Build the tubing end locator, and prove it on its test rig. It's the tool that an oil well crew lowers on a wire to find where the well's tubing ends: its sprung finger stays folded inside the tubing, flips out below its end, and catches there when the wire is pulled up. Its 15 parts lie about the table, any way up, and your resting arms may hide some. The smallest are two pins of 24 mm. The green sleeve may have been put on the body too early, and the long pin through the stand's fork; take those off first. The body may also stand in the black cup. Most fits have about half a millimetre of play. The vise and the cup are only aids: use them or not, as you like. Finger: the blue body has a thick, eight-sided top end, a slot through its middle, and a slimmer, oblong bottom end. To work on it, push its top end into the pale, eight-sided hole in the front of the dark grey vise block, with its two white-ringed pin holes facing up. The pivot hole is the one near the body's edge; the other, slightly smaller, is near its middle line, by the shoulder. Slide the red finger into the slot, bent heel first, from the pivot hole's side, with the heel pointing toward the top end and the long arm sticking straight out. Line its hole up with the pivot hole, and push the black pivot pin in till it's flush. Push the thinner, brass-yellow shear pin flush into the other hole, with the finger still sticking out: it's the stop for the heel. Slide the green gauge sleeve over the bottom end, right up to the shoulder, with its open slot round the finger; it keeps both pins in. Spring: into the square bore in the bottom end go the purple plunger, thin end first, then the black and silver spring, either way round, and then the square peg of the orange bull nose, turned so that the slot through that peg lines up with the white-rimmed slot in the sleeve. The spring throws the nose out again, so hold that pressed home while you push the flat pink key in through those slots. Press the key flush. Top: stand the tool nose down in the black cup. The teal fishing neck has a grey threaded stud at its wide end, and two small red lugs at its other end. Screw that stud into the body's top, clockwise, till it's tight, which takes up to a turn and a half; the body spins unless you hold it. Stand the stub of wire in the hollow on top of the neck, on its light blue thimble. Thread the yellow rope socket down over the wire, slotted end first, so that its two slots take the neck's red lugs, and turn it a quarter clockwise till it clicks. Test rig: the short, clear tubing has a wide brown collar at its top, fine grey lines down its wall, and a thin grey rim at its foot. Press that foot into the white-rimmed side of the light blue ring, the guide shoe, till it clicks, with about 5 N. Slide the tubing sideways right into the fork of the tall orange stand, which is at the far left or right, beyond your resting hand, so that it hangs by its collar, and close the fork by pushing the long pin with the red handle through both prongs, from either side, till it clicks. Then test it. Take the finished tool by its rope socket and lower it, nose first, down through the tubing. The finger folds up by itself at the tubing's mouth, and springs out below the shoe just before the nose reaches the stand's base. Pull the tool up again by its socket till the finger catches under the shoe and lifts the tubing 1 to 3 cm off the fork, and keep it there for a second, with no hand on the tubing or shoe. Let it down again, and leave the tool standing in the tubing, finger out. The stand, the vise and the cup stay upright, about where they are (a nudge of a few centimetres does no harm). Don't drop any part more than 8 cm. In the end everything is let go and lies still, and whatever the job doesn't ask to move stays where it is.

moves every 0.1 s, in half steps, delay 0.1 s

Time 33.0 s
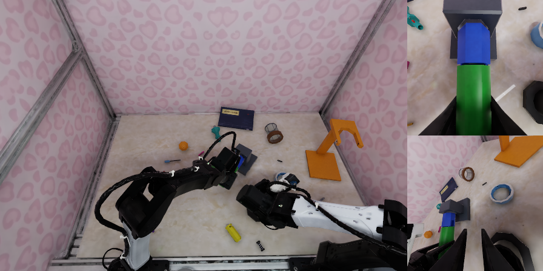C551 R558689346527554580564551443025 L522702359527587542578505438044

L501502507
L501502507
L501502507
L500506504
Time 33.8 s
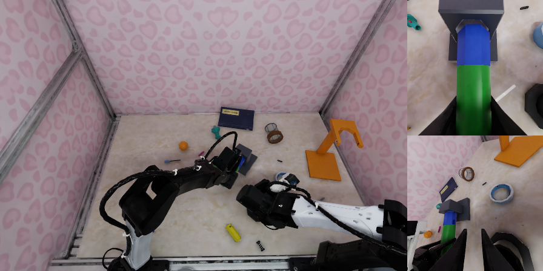C551 R558689346527554579564551443025 L523703360527587542578505438044

L504498510497502503490
L506496511
L507494514497502501490
L506498513
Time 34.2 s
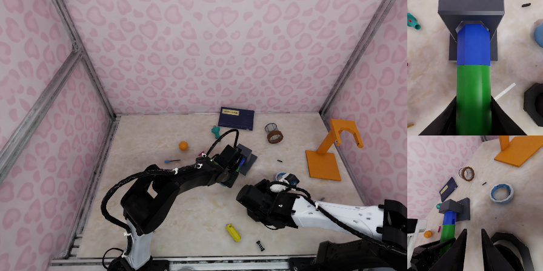C551 R558689346527554579564551443025 L523702360524589539578506438044

L508500512
L509500510
L509500510
L508500512
L508500512
L509500510
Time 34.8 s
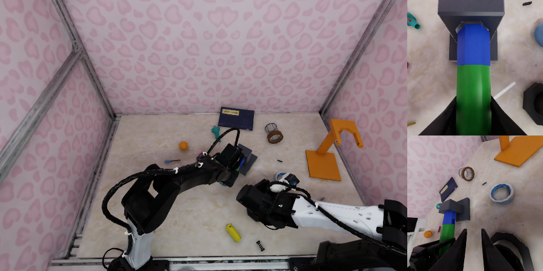C551 R558689346527554579564551443025 L523702360523589538578506438044

L509500510
L509500510
L509500510
L509500510
L509502510
L509500510
L507500509
L504498510501502498490
L501496509
L499496508500502500490
L499496508
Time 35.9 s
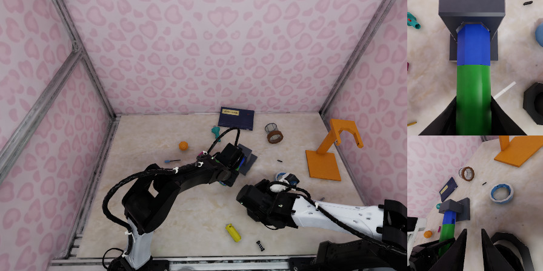C551 R558689346527554579564551443025 L523702360523590538578506438044

L500494506
L500496506
L501496507
L499498502
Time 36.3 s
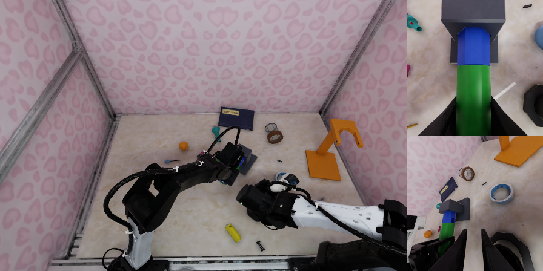C551 R558689346527554579564551443025 L523701361523589539578506438044

L497498501
L498498499
L500498500
hold
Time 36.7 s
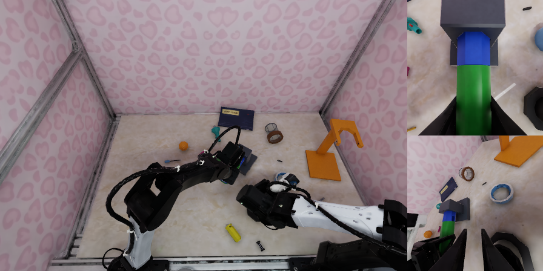C551 R558689346527554579564551443025 L524702362524589539578506438044

L496498494
L495496491
L495498491
L495498491
L495498491
L495498491
L495498491
